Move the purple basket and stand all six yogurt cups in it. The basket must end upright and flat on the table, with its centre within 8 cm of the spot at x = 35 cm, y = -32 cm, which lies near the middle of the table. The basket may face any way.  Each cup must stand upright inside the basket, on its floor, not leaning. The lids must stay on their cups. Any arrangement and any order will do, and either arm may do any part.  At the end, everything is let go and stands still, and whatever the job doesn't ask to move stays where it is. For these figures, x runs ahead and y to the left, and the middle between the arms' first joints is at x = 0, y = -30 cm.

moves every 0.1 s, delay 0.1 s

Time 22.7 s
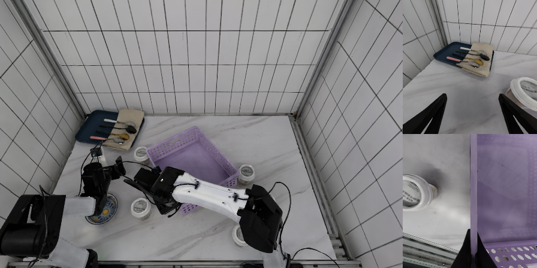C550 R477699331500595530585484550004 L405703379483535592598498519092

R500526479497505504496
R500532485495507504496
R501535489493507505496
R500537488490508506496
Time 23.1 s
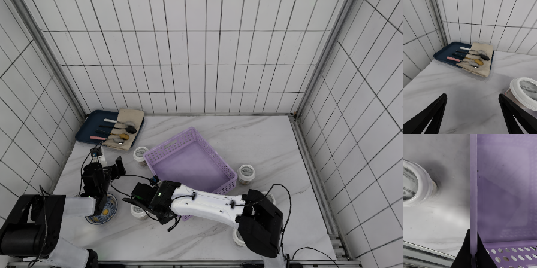C550 R477703328501593536583479552004 L405703379483535592598498519092

R498534485488507506496
R496531482486507507496
R498528481485507506496
R498527481485507506496
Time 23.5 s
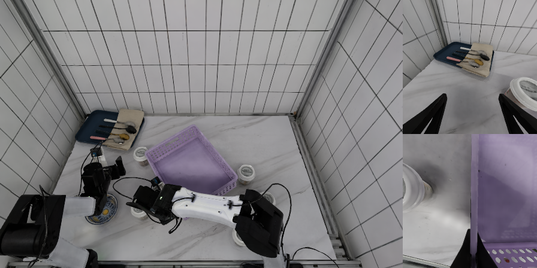C550 R477707330501591541583477550005 L405703379483535592598498519092

R499525480484507505496
R499525480484507505496
R499525480484507505496
R500525480484507505496
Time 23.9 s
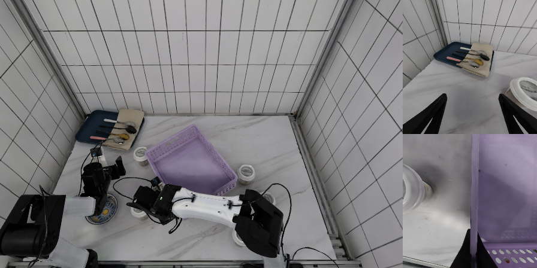C550 R477707330501591541584477550005 L405703379483535592598498519092

R499524479484506505495
R499521478484505504495
R498520478484505505495
R498520478483505505495
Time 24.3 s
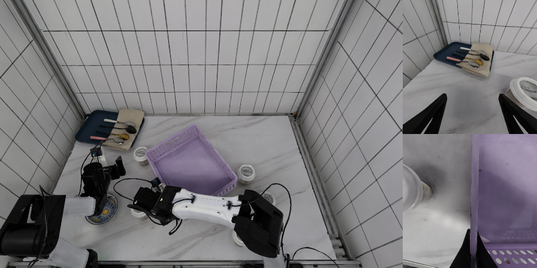C550 R477708330501591542584477550005 L405703379483535592598498519092

R498520478483505505495
R498520478483505505495
R498519478483505505495
R498519478483505505495
R498519478483505505495
R498519478483505505495
R498519478483505505495
R498519478483505505495
R500500500500500500495
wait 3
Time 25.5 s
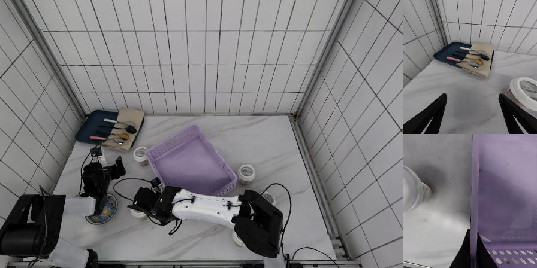C550 R476708330500590543584477549005 L405703379483535592598498519092

R501501500
R501501499
R501501498
R501502498
R501501498
R501501498
R501501498
R501495498500500500495
R501489498
R502481496502499500495
R503473495504499501495
R503469488505499501495
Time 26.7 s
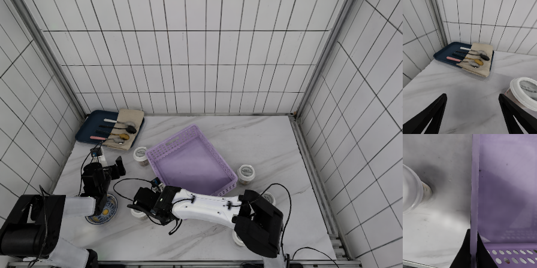C550 R477708330501591542584476550005 L405703379483535592598498519092

R502465481506500502495
R494467473507500502496
R486472471507501503496
R481475476507501502496
